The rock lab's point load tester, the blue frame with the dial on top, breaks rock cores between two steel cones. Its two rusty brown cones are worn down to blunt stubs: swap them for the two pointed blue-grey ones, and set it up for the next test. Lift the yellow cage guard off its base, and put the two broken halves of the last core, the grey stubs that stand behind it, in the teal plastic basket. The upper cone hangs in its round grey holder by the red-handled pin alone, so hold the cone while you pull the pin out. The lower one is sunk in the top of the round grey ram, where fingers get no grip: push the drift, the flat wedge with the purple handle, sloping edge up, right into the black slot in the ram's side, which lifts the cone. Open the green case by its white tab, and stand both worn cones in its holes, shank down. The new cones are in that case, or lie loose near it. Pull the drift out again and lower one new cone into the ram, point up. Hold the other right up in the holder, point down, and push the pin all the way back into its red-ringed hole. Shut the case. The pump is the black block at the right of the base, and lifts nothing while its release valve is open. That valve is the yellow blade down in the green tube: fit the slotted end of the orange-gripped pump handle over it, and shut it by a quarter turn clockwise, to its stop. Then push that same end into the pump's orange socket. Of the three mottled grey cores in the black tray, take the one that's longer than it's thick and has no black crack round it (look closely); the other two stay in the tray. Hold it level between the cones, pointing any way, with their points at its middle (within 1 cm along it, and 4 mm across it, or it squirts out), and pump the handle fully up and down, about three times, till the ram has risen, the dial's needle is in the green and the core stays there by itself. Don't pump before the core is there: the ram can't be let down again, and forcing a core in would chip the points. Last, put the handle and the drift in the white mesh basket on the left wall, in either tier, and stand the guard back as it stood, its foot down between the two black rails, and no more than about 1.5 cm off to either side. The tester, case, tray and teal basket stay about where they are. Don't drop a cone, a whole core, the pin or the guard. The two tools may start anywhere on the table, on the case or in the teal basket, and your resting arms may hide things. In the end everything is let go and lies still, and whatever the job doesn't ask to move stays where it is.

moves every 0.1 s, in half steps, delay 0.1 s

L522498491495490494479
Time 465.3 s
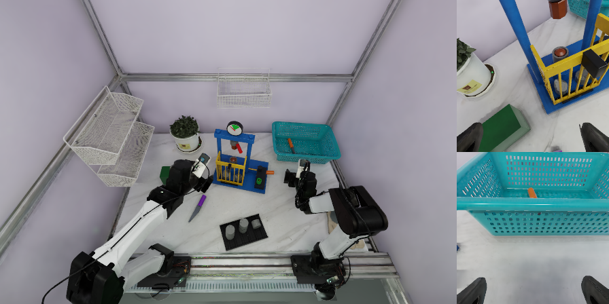C551 R590701381514539591599495487092 L476667360534551579581526448092

L545494484491480486479
L567492476487472480467
L569482480487462477478
L544478488490462480488
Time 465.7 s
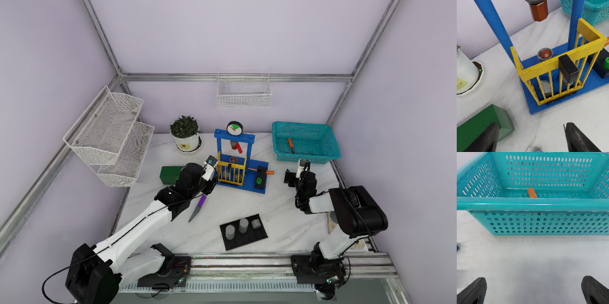C551 R590701381514539591599495487092 L485668356534554577584520449057

L537482498490460480493
L530490500492460481493
L533494503492462484495
L530494500494470485500
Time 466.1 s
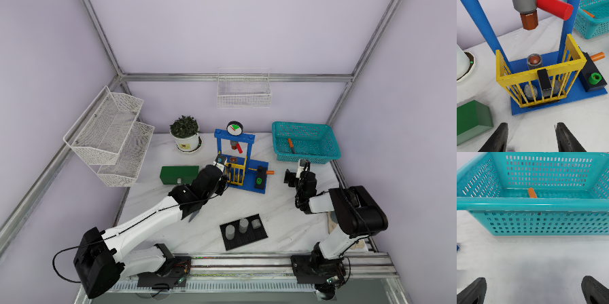C551 R590701381514539591599495487092 L495667354528555578591510460045

L516494512497472488500
L507496518497476490500
L505498519499482492500
L508500516499486494500
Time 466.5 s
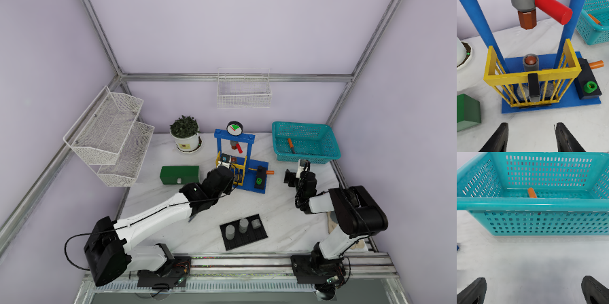C551 R590701381514539591599495487092 L499668355523557579595504470044

L509498514499488494500
L512494517502490494500
L512492517502490494500
L512490514502492494500
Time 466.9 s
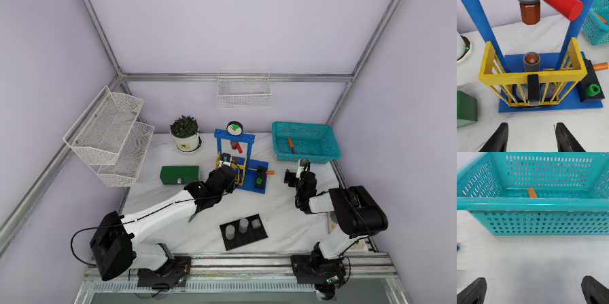C551 R590701381514539591599495487092 L500671357520559578596502474044

L510486513505492494500
L507482510505494494500
L506482509506496495500
L504482508505496496500
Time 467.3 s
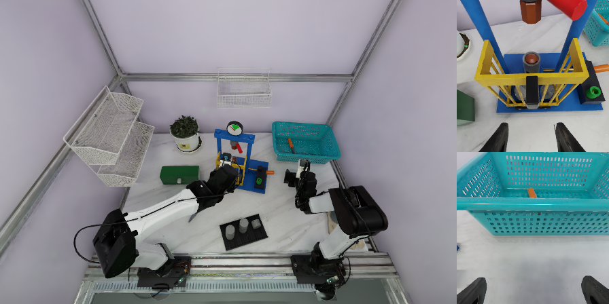C551 R590701381514539591599495487092 L501672358520559578597501475044

L504482508505496496500
L504484508505496496500
L505486506
L505492504
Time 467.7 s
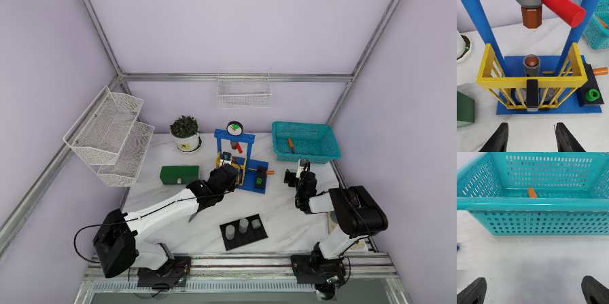C551 R590701381514539591599495487092 L501670358519558579597500476044

L502496501
hold
hold
hold
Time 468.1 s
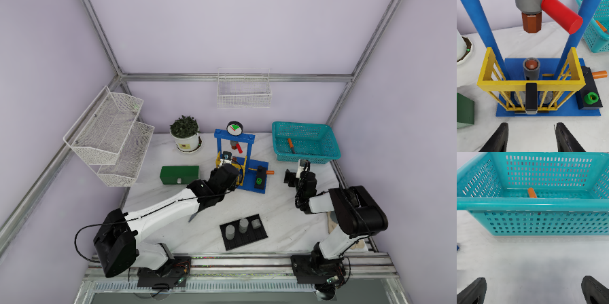C551 R590701381514539591599495487092 L501669359519557580597500477044

L502508514
L502516527
L502516524
L502518527499500502500
L503514525
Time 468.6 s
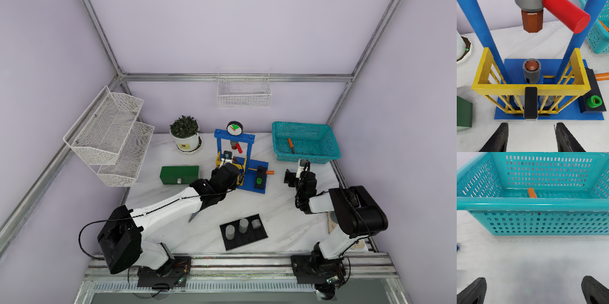C551 R590701381514539591599495487092 L502671361518557580598500478044

L505516526
L504512518
L505508516
L505506516
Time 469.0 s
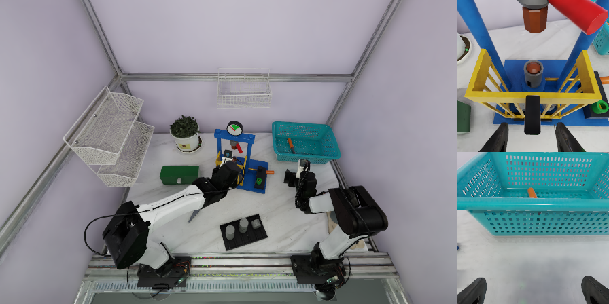C551 R590701381514539591599495487092 L502674364517557581598500479044

L504508518
L503512520
L504512518
L503508515
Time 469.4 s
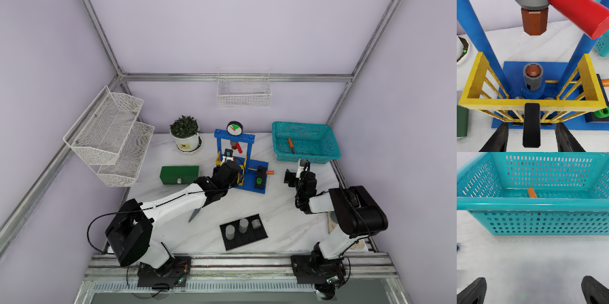C551 R590701381514539591599495487092 L503675366517557581598500479044

L503506510
L501502506
L499502504
L500504503
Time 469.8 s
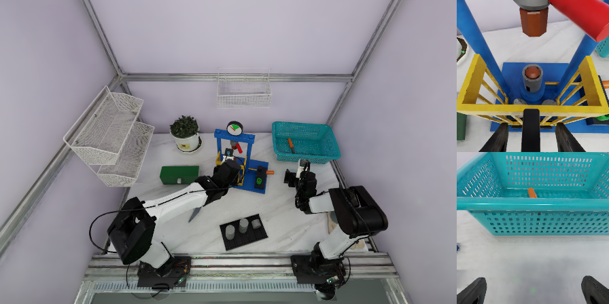C551 R590701381514539591599495487092 L503675368517556581598500479044

L500504503
L500504503
hold
hold
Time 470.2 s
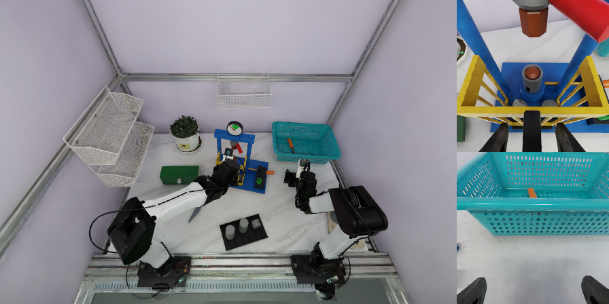C551 R590701381514539591599495487092 L503676368518557580598500478044

hold
hold
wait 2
L497498500500498500492
L498498499500498500492
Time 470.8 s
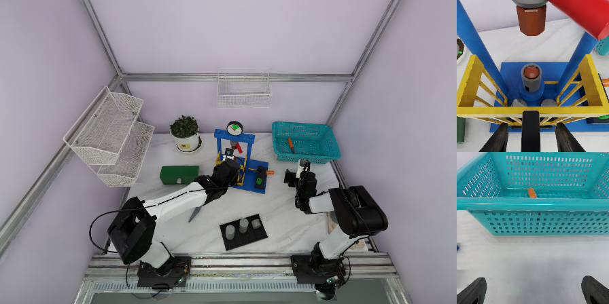C551 R590701381514539591599495487092 L504676368519557580597500477042

L498500499500498500484
L498500499500498500484
L498500499500498500484
L498500499500498500485
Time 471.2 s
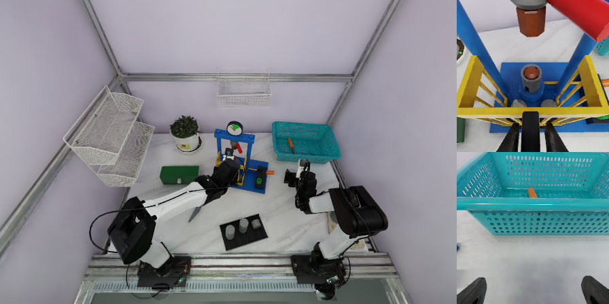C551 R590701381514539591599495487092 L504676368519557580597500477021

L498500499500498500487
L498500499499498502490
L498500499499500502494
L498500499499500502494
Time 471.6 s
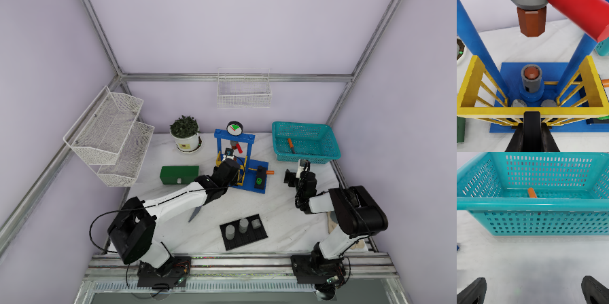C551 R590701381514539591599495487092 L504676368519557580597500477014

L498502499500500500494
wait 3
L496472495502500497490
L494442491508500493490
L494428488509500492490
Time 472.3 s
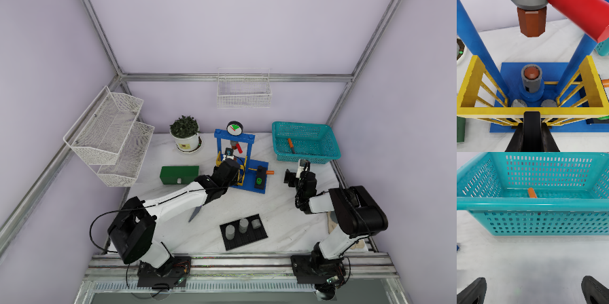C551 R590701381514539591599495487092 L503675368519557580597500477014

L494420488509500492490
L496420492508500493490
R481476495502500501492 L498432493505500494490
R463454492502500504492 L497442490504500495490
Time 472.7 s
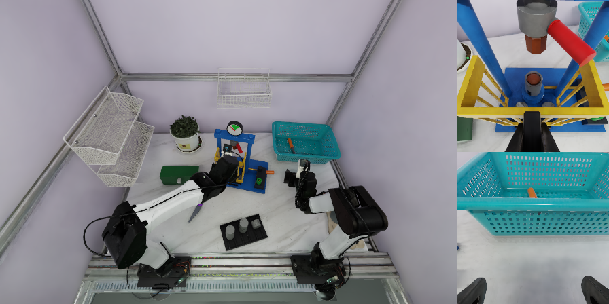C551 R589701381514539591599495487091 L502667367519556581598499478014

R450430487504500505495 L497448488504500495490
R459436491504502505500 L499452489505500494490
R457452487499506504491 L496450479505502494490
R449472481492508504491 L493446467508502493490
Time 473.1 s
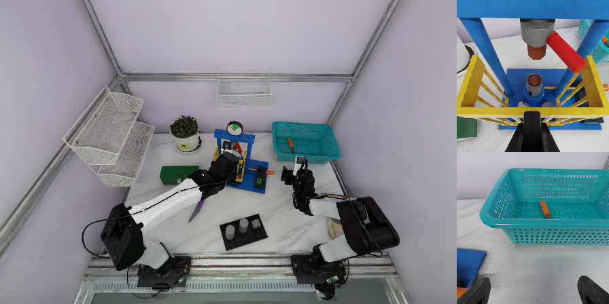C551 R581691380510535593599498490083 L502664366518557580598499478014

R437472474489508504495 L489442459508500493490
R455472480492510504500 L491446466508500493490
R457486480489512501491 L475458463505498494490
R453506476484512498491 L460468457504498495490
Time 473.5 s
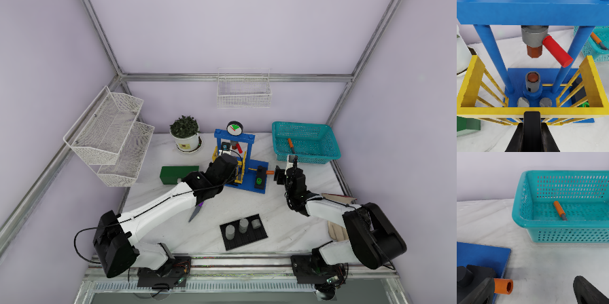C551 R570687377508538592600500492075 L500659361520556581597499477014

R433516472480510497495 L450470447504498495490
R451516478484510498500 L457480452
R456516479485512496492 L450496454
R453512476488514496492 L441508452
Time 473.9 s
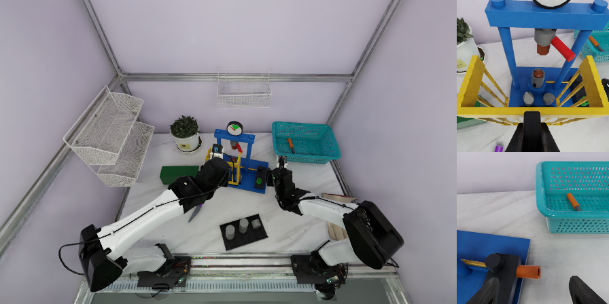C551 R558687373507544589600500492067 L494653354520553582597497478014

R434504474490512497500 L429512445
R449498481494510498500 L443504456
R456502482494512498493 L443500459501496498490
R456508482492514497493 L439508458
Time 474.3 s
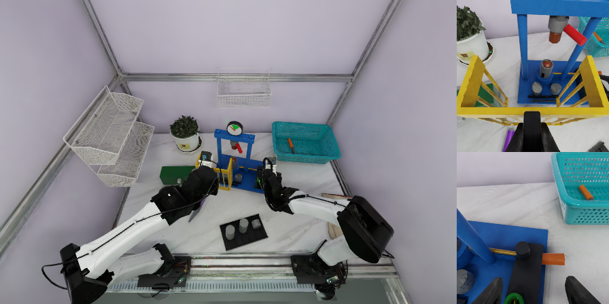C551 R547688370507548587600500492060 L485653347520553582598496478014

R437508480492512497500 L425516450499494502490
R453506482494510498500 L440512464499494502490
R459512484494510498500 L438512465499488502490
R458518486495512496500 L434516467498484503490
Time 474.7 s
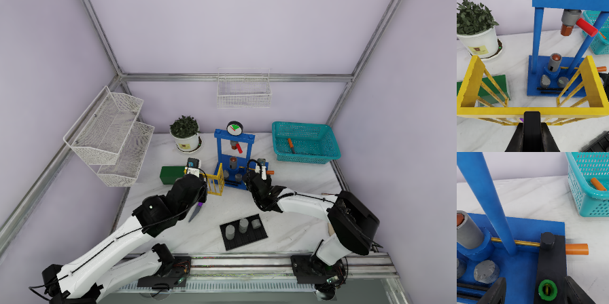C551 R535688368507551586600501491055 L475653340519552583598496480014

R438522485495510496500 L418522460496478502490
R453518486495508496500 L433518469497482500490
R459524491495510496500 L429516471497476500490
R460532500495510496500 L426520471497472500490
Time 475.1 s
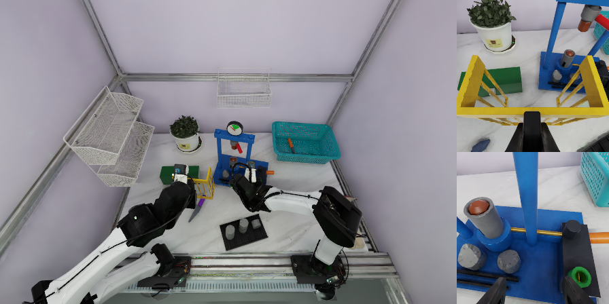C551 R525692366507554584600502491055 L465653334513552584599495488014

R446542501495510496500 L416526466496466502490
R453556509494506495500 L404526461496460502490
R467562523495508496500 L400524463499456502490
R485552529496508495500 L413526469498460503490
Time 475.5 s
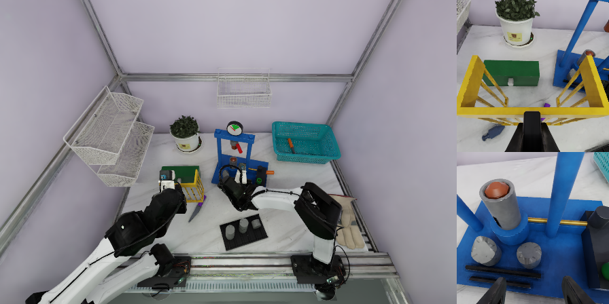C551 R516699367508557582599502489055 L454655330501553585600494503014

R493532522500506497500 L412526467498456503490
R501508516 L409526468496450502490
R503496510 L404526467496444502490
R501496508 L404526467499442502490
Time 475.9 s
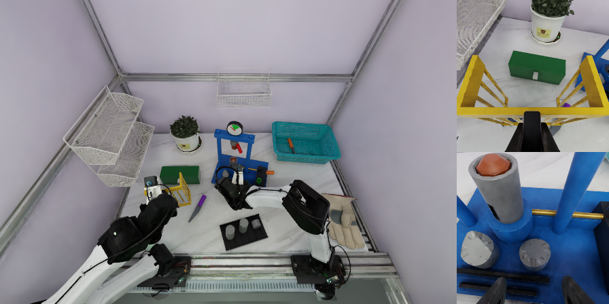C551 R514705369510558581599500488055 L442658325484555582597494524014

R502496507 L415528473495442506490
R505496506 L424532477491442511490
R505498506 L429532481490442510490
R505500504 L430528479493444510490
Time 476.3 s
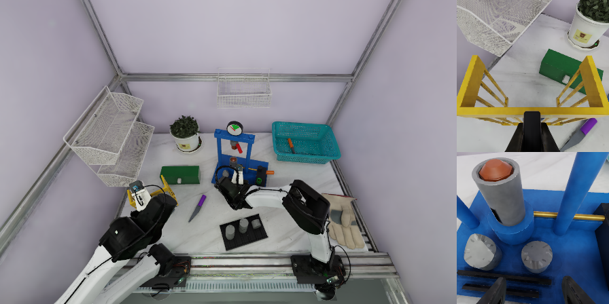C551 R514704369510558581599501487055 L431661322461557572587495550014

R504502501 L427524477497444508490
R504502498 L428520475500446507490
R506504499 L430520479498446506490
R504504498 L435522483498446506490
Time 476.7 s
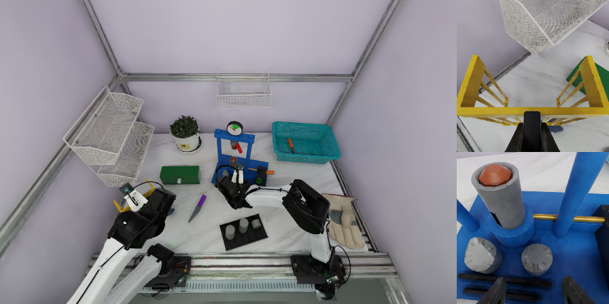C551 R514704370510557581599502486055 L420664320442559557568497573014

R504502498 L437520490498448506490
L441520495501450506490
L440520497501448506490
L441518498502450507490
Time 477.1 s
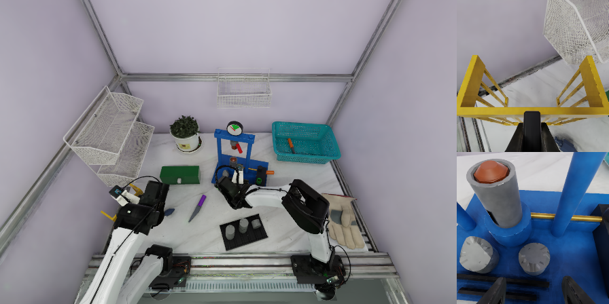C551 R514705370511557581599500486055 L411667318428560536545499589014

L442518501502448507490
L442518501502448507490
L449524501502454507490
L458522503505462506490
